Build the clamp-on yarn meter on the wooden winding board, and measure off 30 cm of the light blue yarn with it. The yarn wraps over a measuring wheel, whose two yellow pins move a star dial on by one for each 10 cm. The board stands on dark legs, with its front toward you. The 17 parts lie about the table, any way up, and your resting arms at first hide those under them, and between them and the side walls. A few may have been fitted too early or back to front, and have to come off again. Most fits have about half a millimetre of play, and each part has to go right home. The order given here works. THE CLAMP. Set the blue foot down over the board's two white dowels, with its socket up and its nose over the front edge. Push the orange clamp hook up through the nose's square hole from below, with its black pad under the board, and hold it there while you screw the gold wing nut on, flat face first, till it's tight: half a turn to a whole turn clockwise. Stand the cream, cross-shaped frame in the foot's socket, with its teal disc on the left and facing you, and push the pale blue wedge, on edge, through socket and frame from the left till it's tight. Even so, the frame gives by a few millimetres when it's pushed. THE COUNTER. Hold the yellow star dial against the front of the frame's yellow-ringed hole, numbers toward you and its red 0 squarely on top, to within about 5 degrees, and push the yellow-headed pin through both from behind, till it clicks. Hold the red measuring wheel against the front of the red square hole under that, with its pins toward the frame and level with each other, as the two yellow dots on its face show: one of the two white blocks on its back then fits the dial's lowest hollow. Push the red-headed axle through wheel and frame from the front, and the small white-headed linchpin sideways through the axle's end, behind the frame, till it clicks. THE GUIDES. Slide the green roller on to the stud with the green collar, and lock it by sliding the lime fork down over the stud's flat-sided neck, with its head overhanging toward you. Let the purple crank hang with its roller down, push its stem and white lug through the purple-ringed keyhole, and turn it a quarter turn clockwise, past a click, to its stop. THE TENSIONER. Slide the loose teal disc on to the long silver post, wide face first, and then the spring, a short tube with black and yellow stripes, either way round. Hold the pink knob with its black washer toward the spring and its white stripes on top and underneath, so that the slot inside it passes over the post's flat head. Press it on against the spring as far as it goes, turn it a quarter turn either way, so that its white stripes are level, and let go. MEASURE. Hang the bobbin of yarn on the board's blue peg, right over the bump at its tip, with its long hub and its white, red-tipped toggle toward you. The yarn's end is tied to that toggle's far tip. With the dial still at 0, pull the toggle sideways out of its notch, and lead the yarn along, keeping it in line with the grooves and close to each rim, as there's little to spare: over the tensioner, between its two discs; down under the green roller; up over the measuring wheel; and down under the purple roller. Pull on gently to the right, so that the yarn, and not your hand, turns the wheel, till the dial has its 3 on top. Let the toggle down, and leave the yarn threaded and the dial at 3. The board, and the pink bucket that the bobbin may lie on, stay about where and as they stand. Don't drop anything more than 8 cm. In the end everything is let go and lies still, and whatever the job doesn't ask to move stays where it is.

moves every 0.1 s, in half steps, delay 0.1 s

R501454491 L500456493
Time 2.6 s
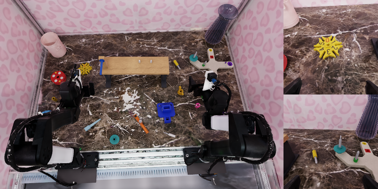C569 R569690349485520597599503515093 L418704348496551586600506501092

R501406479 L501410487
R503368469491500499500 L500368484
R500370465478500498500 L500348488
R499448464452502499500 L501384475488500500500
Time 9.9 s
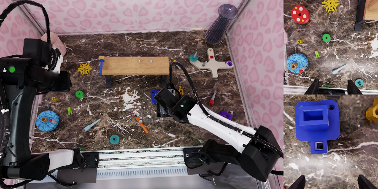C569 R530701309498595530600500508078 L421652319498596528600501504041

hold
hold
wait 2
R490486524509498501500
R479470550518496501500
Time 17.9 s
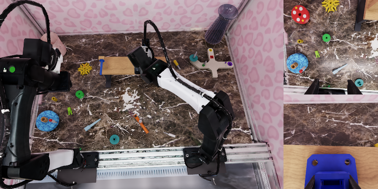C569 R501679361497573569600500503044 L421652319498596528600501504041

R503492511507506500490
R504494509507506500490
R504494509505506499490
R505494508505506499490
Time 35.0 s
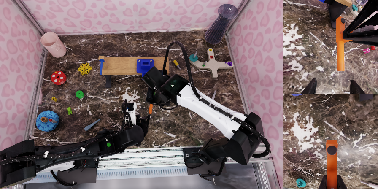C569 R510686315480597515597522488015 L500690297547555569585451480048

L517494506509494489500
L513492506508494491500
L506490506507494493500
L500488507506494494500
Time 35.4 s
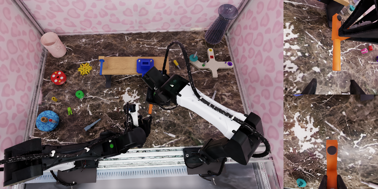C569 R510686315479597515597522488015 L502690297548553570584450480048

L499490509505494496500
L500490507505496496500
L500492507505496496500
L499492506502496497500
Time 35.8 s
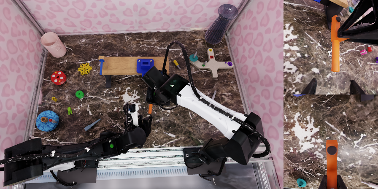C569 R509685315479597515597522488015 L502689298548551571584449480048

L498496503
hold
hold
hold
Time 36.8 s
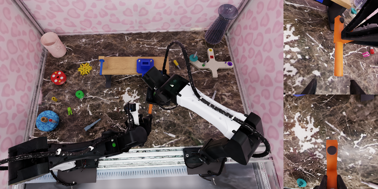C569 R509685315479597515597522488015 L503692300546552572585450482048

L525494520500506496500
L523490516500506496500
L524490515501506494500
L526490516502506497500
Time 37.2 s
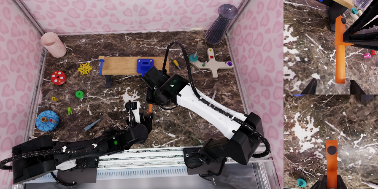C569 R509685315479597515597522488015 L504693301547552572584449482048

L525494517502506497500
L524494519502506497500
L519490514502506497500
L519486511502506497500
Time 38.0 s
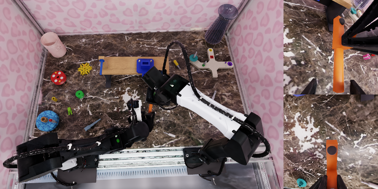C569 R509685315479597515597522488015 L506694304548551571584449481029

L511490505501504498472
L505498503500502500488
L505496503500502500488
L503496502500502500488
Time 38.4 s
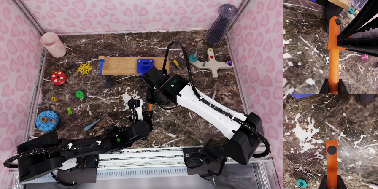C569 R510685316480597516597523488015 L507694304549551571583448480013

R499502497 L503496502
R499502497 L503496499
R498502496 L503496499
R498502496 L503496499
R498502496
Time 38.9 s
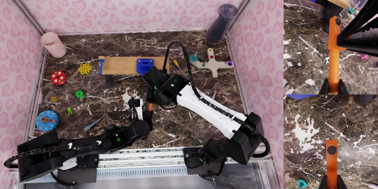C569 R510685316480597516597522487015 L507694304549551571583449479013

R498502496
R498502496
R498502496
R498500499500498500514
R500500500500500500514
R504478498500500500511
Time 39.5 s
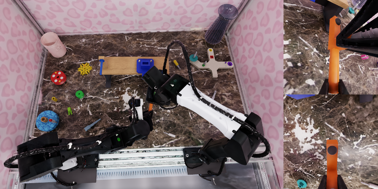C569 R509685315479597516597523488027 L508692304550551570583448478014

R514456497 L494506499
R518438497 L491508499
R520428494 L492510498
R538424502505498499532 L492512498
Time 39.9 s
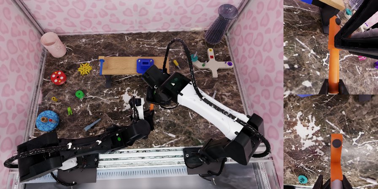C569 R510679314480597515597522488027 L508692305550550571582448478014

R555422510507494497532 L492512498
R579452525506488490517 L493512496
R595484537507484485500 L495508497
R593508536506482483500 L498504499
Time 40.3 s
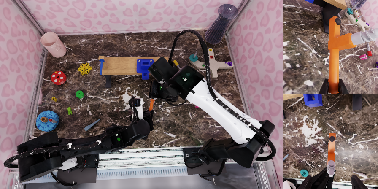C569 R518669317480596518598521494059 L507693304549551571583449479014

R579534532506480483500
R570556527505478484500
R566570531507478485500
R543546529510484492500
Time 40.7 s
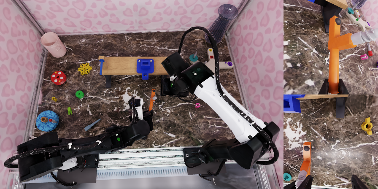C569 R529677321486598515599513503059 L507693304549551571583448479014

R542542535513486494500 L491520518495494492490
R543544540515486495500 L485540536489490484490
R555560541514486492500 L478558552485486479490
R546544535511490493500 L488540539488490481490
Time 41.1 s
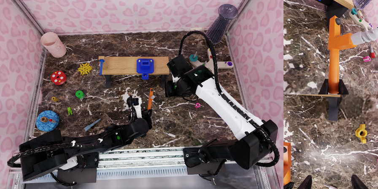C569 R535686324488598517599510511059 L504700309547553571583445486014

R543544538513488494500 L498528538490492478490
R545548541513486494500 L503524544492492471490
R557566542512486491500 L495538558490488470490
R546550533510490492500 L493530542492492479490
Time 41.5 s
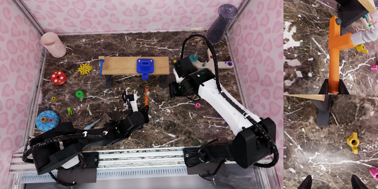C569 R541693328489597520598507517059 L501708316546554570578438496014

R543552538510488492500 L504516547495496481490
R543556538510488492500 L513502555500500481490
R547564534506488490500 L513506567499500486490
R548560529505490491500 L515502563501500487490
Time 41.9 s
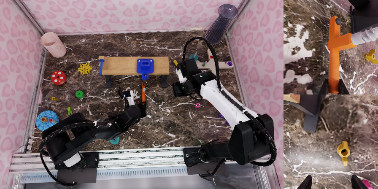C569 R547700332491597522597504523059 L499715323546555570575434502014

R532540524506492494500 L522488541505504489490
R520524517505496496500 L521484534505506491490
R514516511 L518486532506506494490
R513516506 L515486537505504496490
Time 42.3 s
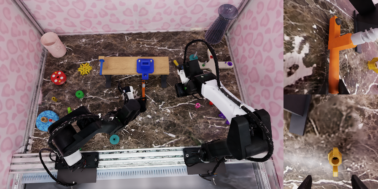C569 R549703335491596525596502528059 L500715328548554569573431503014

R515516502 L511488535505504499490
R516516500 L512488531505504499490
R514514499 L511492528504504500490
R510510499 L509496527
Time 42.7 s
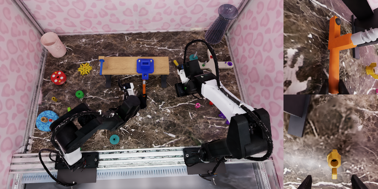C569 R550705335492597525596501527059 L501715332549553570572430503014

R504504500 L509496527
L508494521
L507494516
L505496510
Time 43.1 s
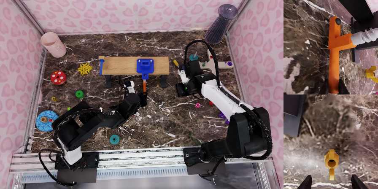C569 R551705335493597525596500527059 L502715334549552570571430502014

L505496508
L504496509
L504496509
L505498508
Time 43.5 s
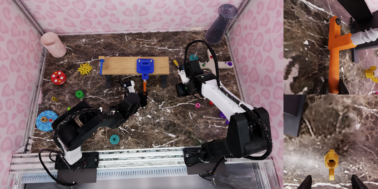C569 R551705335493597525596500527059 L502714335550552570571430501014

L502500504
hold
hold
R500516504498500499500
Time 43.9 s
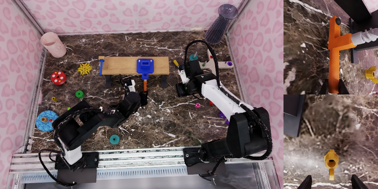C569 R551705335493597525596500527059 L502714335550552570572431500014

R498528508497502498500
R497532510
R498528511
R497520512501502498500
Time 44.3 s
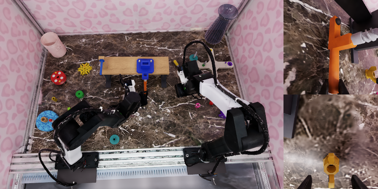C569 R551710335494597522596500527059 L502714335550552570572431500014

R497514512
R497514510
R497514510
R498510508
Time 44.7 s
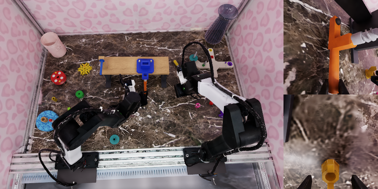C569 R551713337495597522596499527059 L502714335550552570572431500014

R496512507
R496514507
R497510505
R498506503
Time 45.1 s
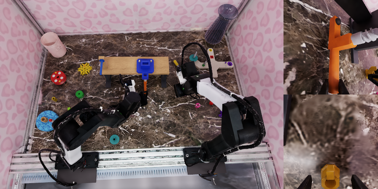C569 R551715337495597522596499526059 L502714335550552570572431500014

hold
hold
hold
R499500502502502501460
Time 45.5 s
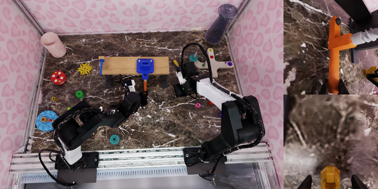C569 R550715337495597522596499526059 L502714335550552570572431500014

R499500502500500500460
R500500500500500500471
R500500500500500500488
R500500500500500500489
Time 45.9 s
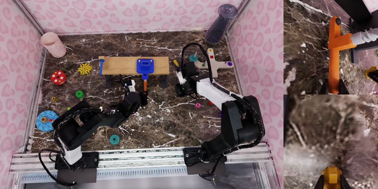C569 R550715338495597523597499526024 L502714335550552570572431500014

R500500500500500500489
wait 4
L498494503502500497490
L499490506
L500490504
L502490501
L504490500
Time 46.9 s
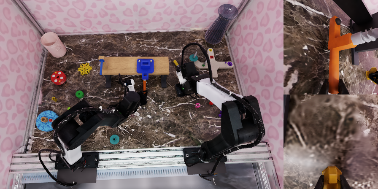C569 R550715338495597523597499526024 L501714336549552570572431501014

L504490500
L503490499
L503490499
L503490499
L502492501
L502492501
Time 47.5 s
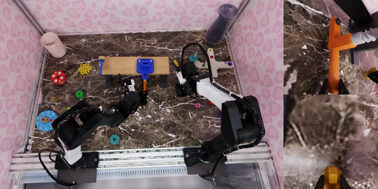C569 R550715338495597523597499526024 L502714336550551570572430500014

L502492501
L500494500
L500496500
L500496500
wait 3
L499496502
L499496502
hold
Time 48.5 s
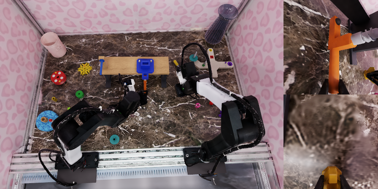C569 R550715338495597523597499526024 L502713336550550570571430500014

hold
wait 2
L499496497
L499490497
L499486497
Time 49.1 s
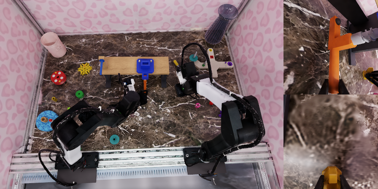C569 R550715338495597523597499526024 L502712337551550570570429499014

L499488497
L498490496
L498488499
L498486499
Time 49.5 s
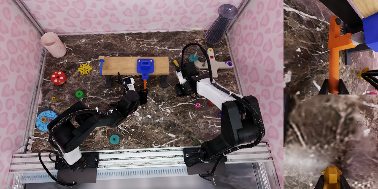C569 R550715338495597523597499526024 L502709336551549571570429499014

L500488500
L500486500
L500484500
L501482503
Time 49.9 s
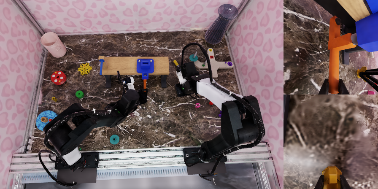C569 R550715338495597523597499526024 L502707336551550570570429499014

L499482502
L499482502
L501476503
L501472503
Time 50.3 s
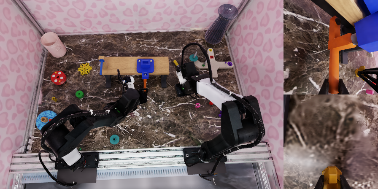C569 R550715338495597523597499526024 L502706336551552569571430500014

L500474504
L501474505
L500500500500500500490
hold
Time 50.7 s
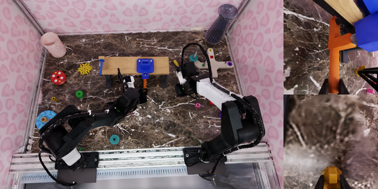C569 R550715338495597523597499526023 L501705335551553568572430501014

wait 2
L502492501
L503486502503500499490
L503482502
L505478503504500498490
L507472504507500497490
L509468505507500497490
L509462505508500495490
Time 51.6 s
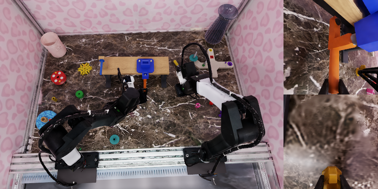C569 R550715338495597523597499526023 L501705335551553568572431501014

L510458506509500494490
L512454507510500495490
L512454507511500493490
L512456507511500493490
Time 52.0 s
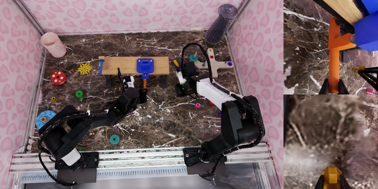C569 R550715338495597523597499526023 L501705335550554567572431501013

L511456509511500493490
L512456507511500493490
L514456508511500493490
L514456508511500493490
L511456509511500493490
L511456509511500493490
L514450511512500491490
L516444512513500489490
L518438513515500491490
L519436514516500489490
L520430517517500487490
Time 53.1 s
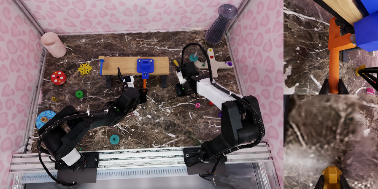C569 R550715338495597523597499526023 L501705335550554567573431501013

L521424520520500486490
L522420521521500485490
L525416520521502485490
L522432518517502487490
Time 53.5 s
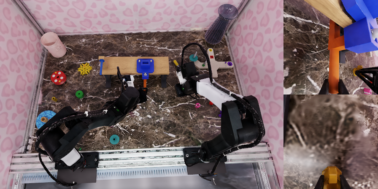C569 R550715338495597523597499526023 L502701336552551569571429499013

L521450515515502491490
L519456514512502491490
L519456514512502491490
L519456514512502491490
L519456514512502491490
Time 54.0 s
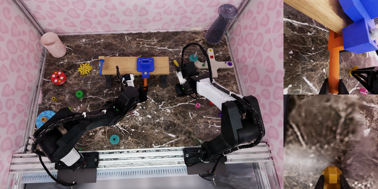C569 R550715338495597523597499526023 L502700336552550569570429499013

L519458511512502491490
L517462510512502491490
L516462512511502493490
L513462513511500493490
L508466514511496493490
